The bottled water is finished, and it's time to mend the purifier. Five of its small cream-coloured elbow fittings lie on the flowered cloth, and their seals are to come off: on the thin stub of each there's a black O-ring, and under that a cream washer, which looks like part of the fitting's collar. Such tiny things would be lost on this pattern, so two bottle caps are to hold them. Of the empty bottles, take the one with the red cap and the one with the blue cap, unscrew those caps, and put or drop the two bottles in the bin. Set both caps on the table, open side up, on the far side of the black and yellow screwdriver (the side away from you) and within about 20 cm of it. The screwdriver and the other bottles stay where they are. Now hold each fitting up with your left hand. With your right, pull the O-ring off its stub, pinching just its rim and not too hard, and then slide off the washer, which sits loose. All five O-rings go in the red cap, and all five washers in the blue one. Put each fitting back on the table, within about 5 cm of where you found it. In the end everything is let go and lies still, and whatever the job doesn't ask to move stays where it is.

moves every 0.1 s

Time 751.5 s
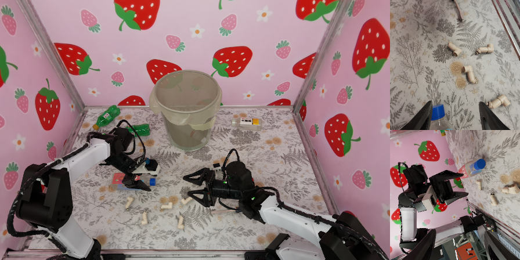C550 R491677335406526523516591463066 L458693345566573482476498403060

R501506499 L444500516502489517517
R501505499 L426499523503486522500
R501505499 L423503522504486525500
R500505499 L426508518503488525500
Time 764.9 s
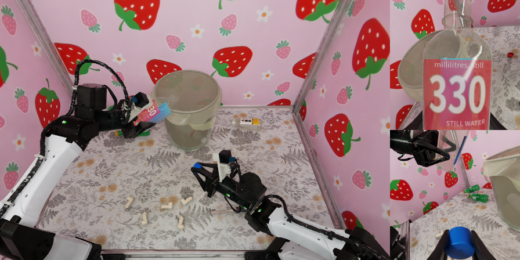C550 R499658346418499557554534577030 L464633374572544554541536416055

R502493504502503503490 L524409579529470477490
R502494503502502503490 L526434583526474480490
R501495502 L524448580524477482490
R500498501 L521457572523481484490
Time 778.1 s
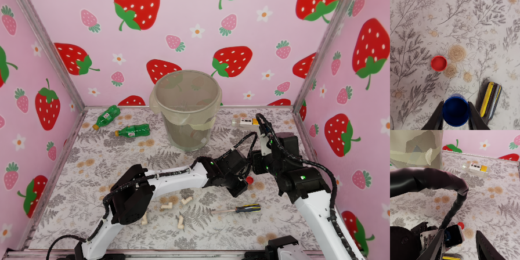C550 R553658357486566573598500519045 L544703346557580519547487413030

R499505499 L496508504500498503500
R499502499 L498508500
L500506498
L500503498
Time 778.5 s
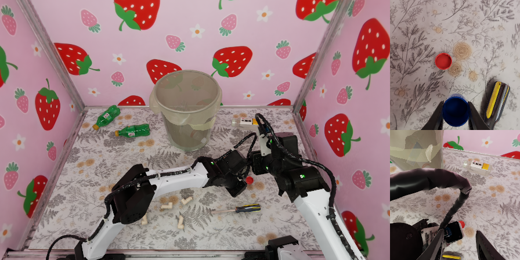C550 R553659357485568572598500520045 L544706347555581520548489413030

hold
hold
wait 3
R507500497 L508509501504503502500
R514500495 L515518502509505505500
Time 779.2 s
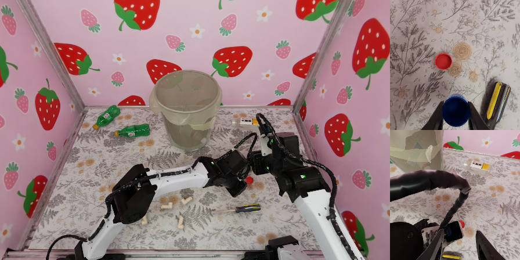C550 R554658357486567573598500519045 L544706348555581521548490413030

R521501491 L515526502509505505500
R523502489 L510531500508505505500
R517503490499497500500 L507521498506504503500
R510504491499496500500 L506511499505503500500
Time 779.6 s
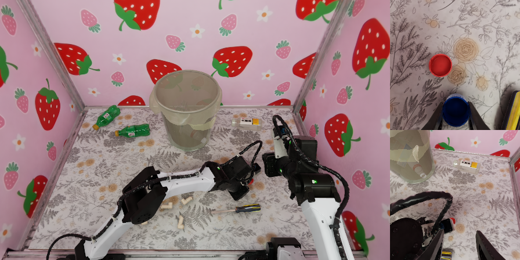C550 R563658354489566574599500515045 L546715349551583523546497411030

R500504494499495500500 L505504500504502499500
R497504496498495500500 L504502499504502499500
R495503498498496501500 L502503497503502500500
R497503499 L501504497502502500500
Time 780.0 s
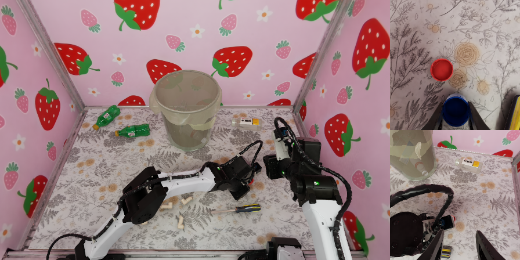C550 R563658353486567573598500518045 L547715349552582525546498411030

R498502500 L501505496
R498502500 L501505496502502501500
R498501500 L500504496
L501503496
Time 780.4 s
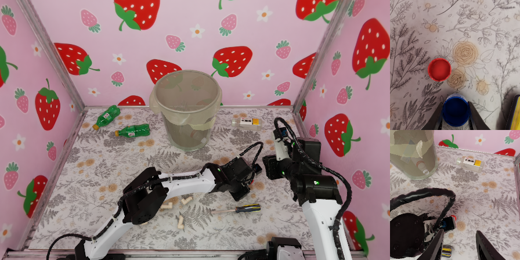C550 R563659353485567573598501519045 L547715349552581525545499411030

L500502498
hold
hold
R500498501
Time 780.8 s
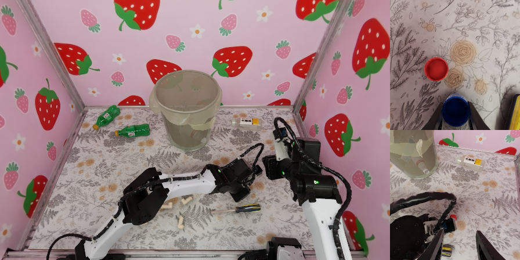C550 R563659353485568572598501519045 L548716348552581525544500410030

hold
R500498501
R500498501
R500498500
R500498501
R500498501
R500498500
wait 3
R500499500501500500478 L500500500499500500515
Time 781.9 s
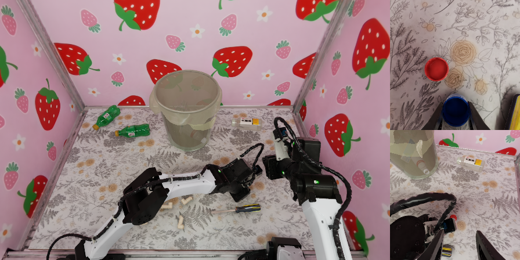C550 R563659353485568572598501519045 L548716348552581525544500410030

R500499500501500500478 L500500500499500500515
R500499500501500500488 L500500500499500500510
hold
hold
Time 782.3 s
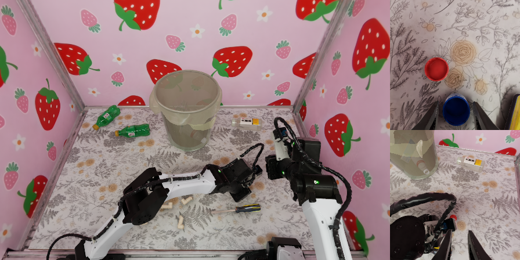C550 R563659353485568572598501519023 L548716348552581525544500410044

hold
L498483498500501501500
L495466498
L469463493501505508500
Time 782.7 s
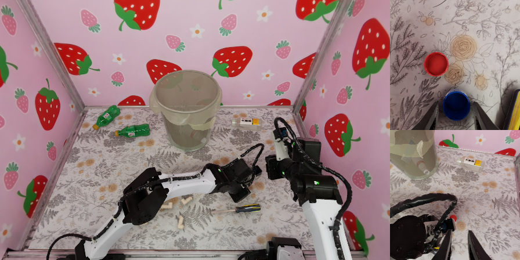C550 R563659353485567572598501519023 L546716347549584524544500410044

L444461489502509514500
R491504494499496499500 L421465483502513519500
R482508486499492499500 L410472483501515521500
R469515474497486498500 L406484483499517522500
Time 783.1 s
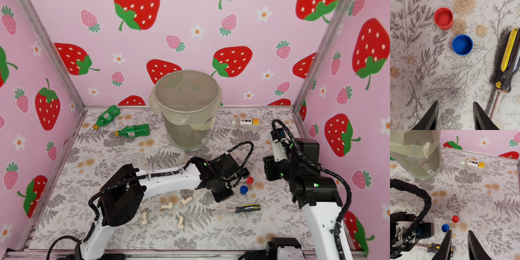C550 R559658351481566573597501525023 L524708342537591519533506406044

R462522465495483498500 L404492481497518524500
R458528460493482497500 L404495479495520523500
R460531459491483496500 L404494478493521522500
R466531462491486496500 L410493478492520520500
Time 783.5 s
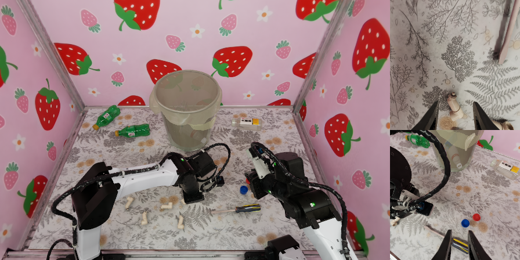C550 R543661341465566566588499548023 L498707338519597511518508402044

R472529466491489496500 L415493478491519518500
R482525475492494496500 L432494480491517515500
R489521482493497495500 L446495481492514512500
R500517492495502496500 L466496486494510508500
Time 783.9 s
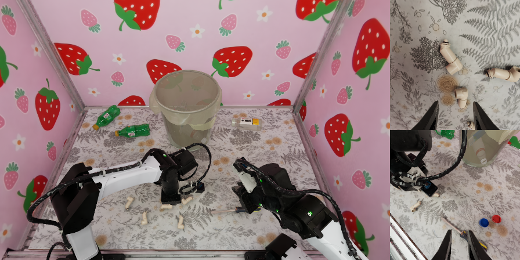C550 R531666331453568556578501563023 L476706335506600502502502400044

R505514497496504496500 L479496489496507505500
R508513499496505496500 L486496492498504503500
R507511499497504496500 L489496493498502502500
R507511499497504496500 L489496494
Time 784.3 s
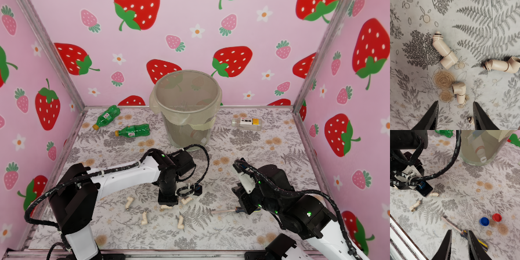C550 R532667331455569556579501561023 L474706334504600500497500400044

R506511498497503496500 L490495494
R505510498497502497500 L491496495
R504507499498502498500 L494497496
R502504499 L497500498
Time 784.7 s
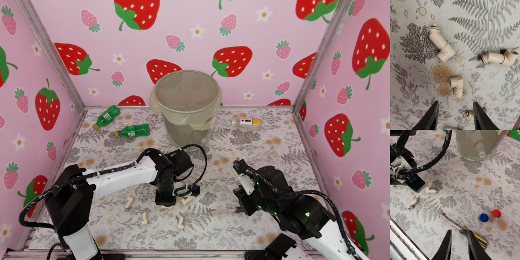C550 R533669331458572556580501560023 L472705333503600499497500400044

L499501499
hold
hold
hold
L502509499500501500500
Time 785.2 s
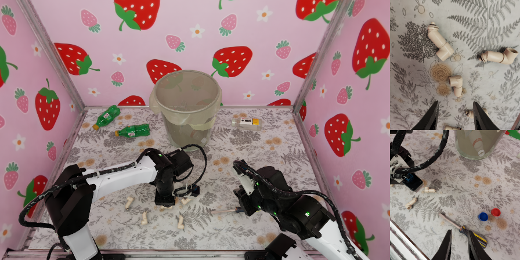C550 R533669331459572556581500559023 L471705332502600499497499400044

L503518499500502500500
L504528499
L506534501
L507533502
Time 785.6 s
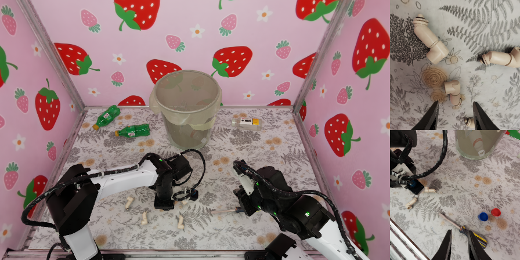C550 R533670331459572556581500559023 L470711331501600498496498400044

L508528504
L509518505
L509511504
L507507502
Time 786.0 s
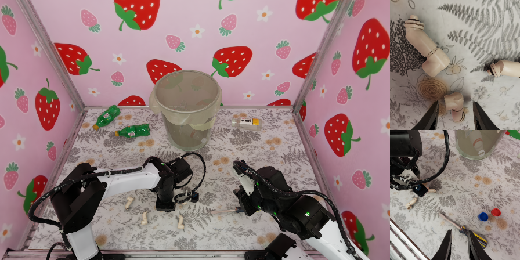C550 R533669331459572556581500559023 L471716332503600499496499400044

L505507501
L504507500
L503507500
L503506500
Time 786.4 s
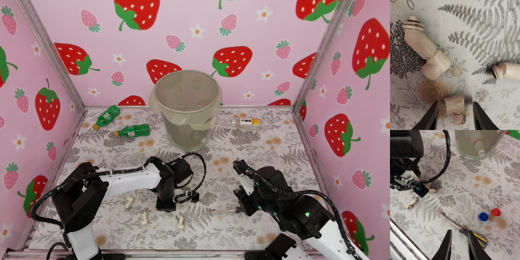C550 R533669331459572556581500559023 L471717332502600499496499400044

L502503500
hold
hold
hold
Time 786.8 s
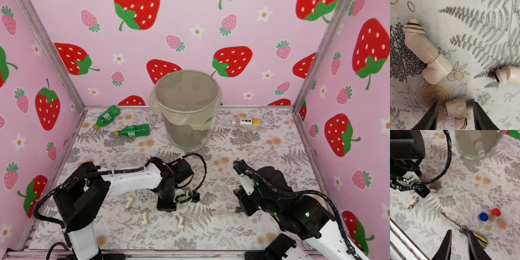C550 R533669331459572556581500559023 L472717332502600499496499400044

hold
R500499501500499500489 L501500500500501500468
R500499501500499500489 L501500500500501500468
R500499500500500500494 L501500500500501500483
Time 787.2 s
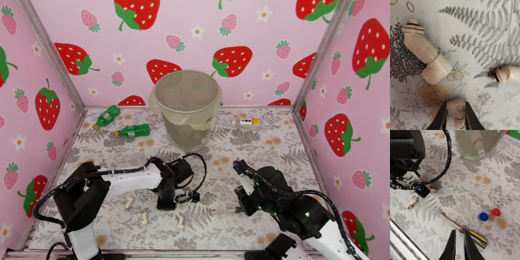C550 R533669331459572556581500559013 L472717332502600499496499400023

L501500500500500500491
L501500500500500500491
L501500500500500500490
L501482500
L501465500
L516454504496486493490
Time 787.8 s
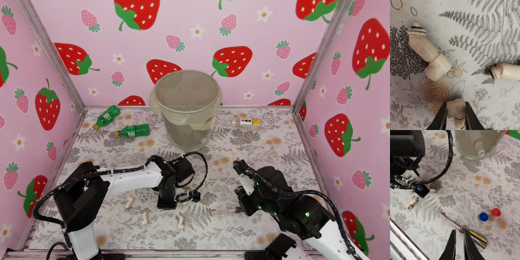C550 R533669331459572556581500559013 L472715332502600498495498400023

L530450507492472487490
L541457507485459482490
L546468505479451480490
L547480505472448481490
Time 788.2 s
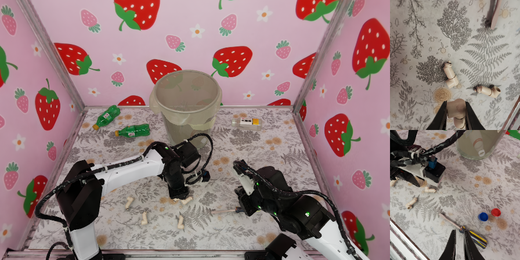C550 R533669331459572556581500559013 L486702336519598494521490403023

L550484505468447481490
L555480508465448482490
L560474510463449481490
L563471514460451482490
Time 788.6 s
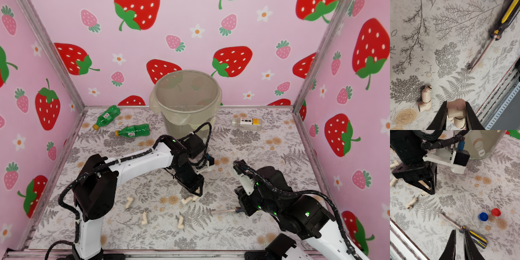C550 R533670331459572556581500559013 L504698337541588478563455436023

L563471514456453483490
R498504505 L560471514455459486490
R496509511 L556471513455464487490
R494513513 L545472511462472489490
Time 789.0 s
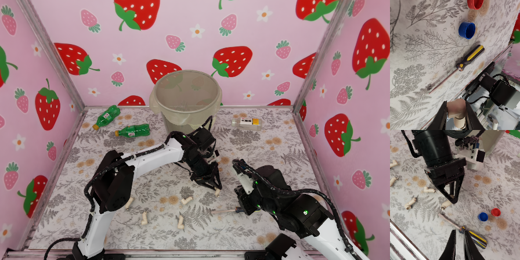C550 R533670332460573556581500558013 L522694341560573466573433487023

R491516515 L534474509469478491490
R491514511 L521477507479486493490
R491510510 L513480506488492494490
R494505507 L508483505493496494490
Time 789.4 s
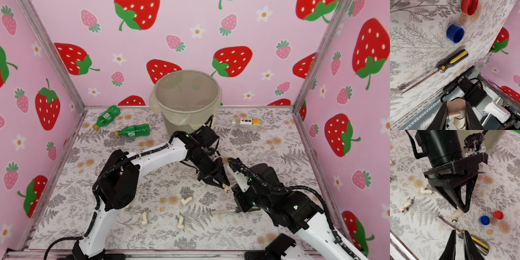C550 R531674335460574555581500558013 L528691342566564462572432510023

R496503505 L505486505496497495490
R497503503 L504487506497498495490
R498504502 L504488506498498495490
R498504502 L503489506499499496490
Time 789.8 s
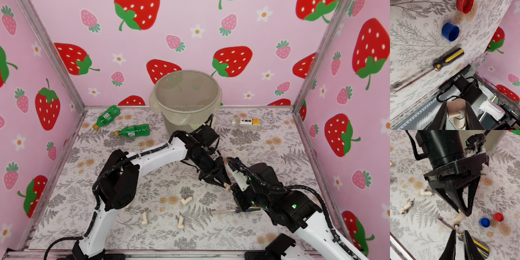C550 R531674336460573555581500558013 L529689342568562461570430513023

R498505501 L501493505500499497490
R499504501 L500496503
R499502501
hold
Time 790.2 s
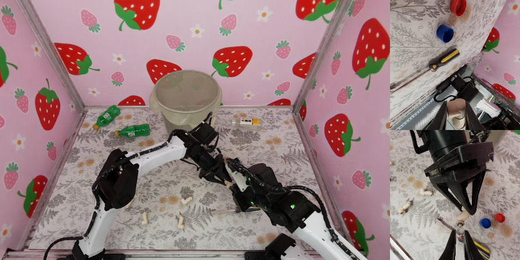C550 R530676336459573555581500559013 L529688343570560462569429514023

hold
hold
hold
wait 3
R502506500 L499501499499500499490
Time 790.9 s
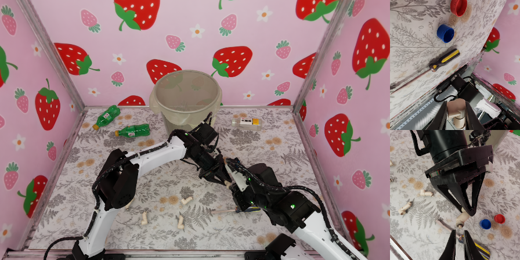C550 R530675336459572555581500559013 L529688343570560462569429514023

R503512501 L500500499498501498490
R501512503 L500499499497501497490
R498506504 L501497500498501497490
R496499504
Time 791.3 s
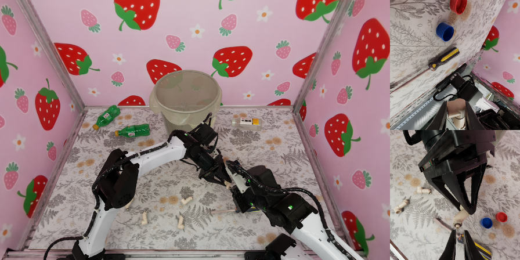C550 R531679336460573555581500559013 L529688343571558461568428515023

R497498503
R499499502
R499500501
hold
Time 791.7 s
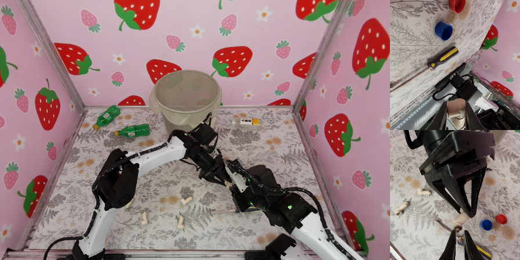C550 R531679337459572555581500559013 L529688343571558460567427515023

hold
L500502501
L500502501
L500502501
R499501499 L500502500
R499502498 L500502500
R499502498
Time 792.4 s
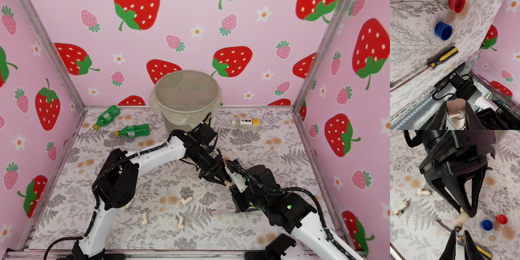C550 R530679337459573555581500559013 L529687343572557460567427515023

L500502500
hold
hold
hold
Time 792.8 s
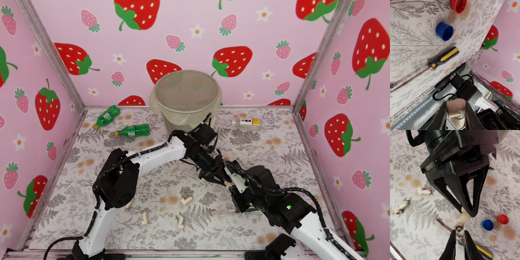C550 R530680337459573555580500560013 L529688343571557460567428516023

hold
hold
hold
hold
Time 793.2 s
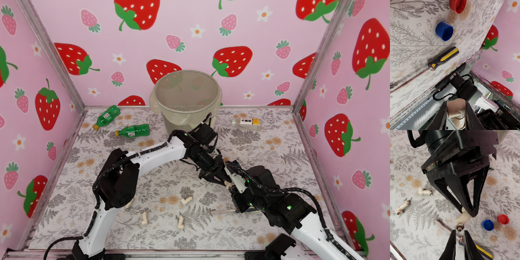C550 R530680337459573555580501559013 L529688343571557460567427515023

hold
hold
R500501501
R499501501
R498503502
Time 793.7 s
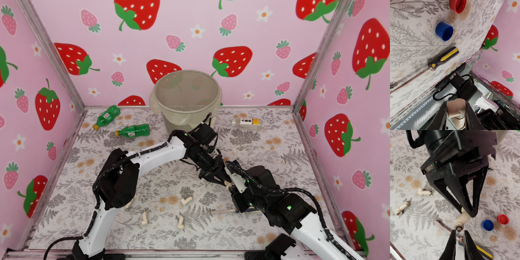C550 R530680337459572555581501559013 L529688343571557460567427515023

R498504503
R498505503
R497505504
R497505504
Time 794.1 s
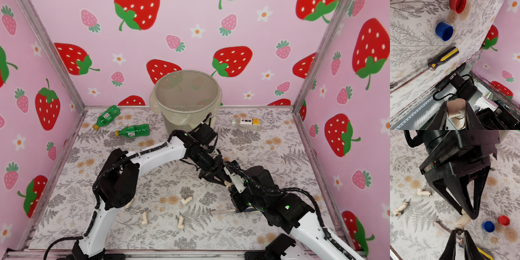C550 R529681338459572555581501559013 L529688343571557460567427515023

R497505504
R498504503
R499502502
R499501501
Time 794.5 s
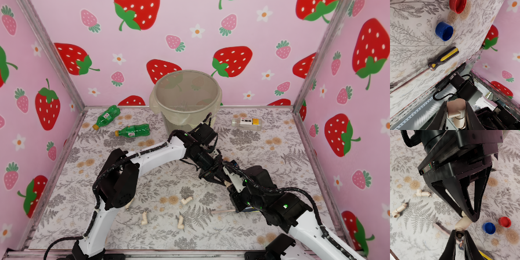C550 R529681338459572555581501559013 L529688343571557460567427515023

hold
hold
hold
hold
hold
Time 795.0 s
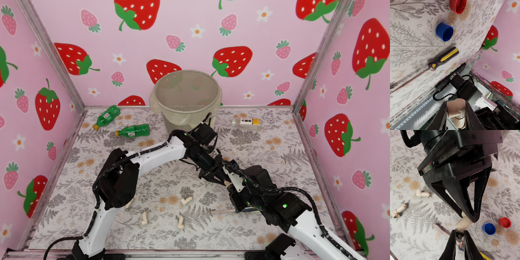C550 R529681338459572556581501559013 L529688343571557460567427515023

hold
R500501500499500499494
R500501500499500500494
hold
hold
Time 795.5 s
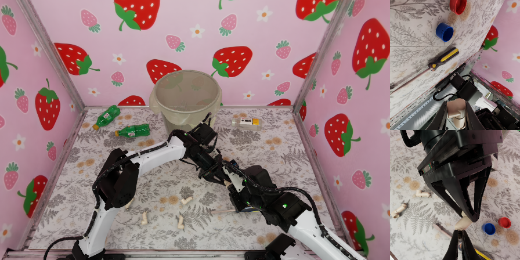C550 R529681339459572556581500559007 L529688343571557460567427515023

hold
hold
R500500500500500500506
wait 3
R500500500500500500514
R500500500500500500506
hold
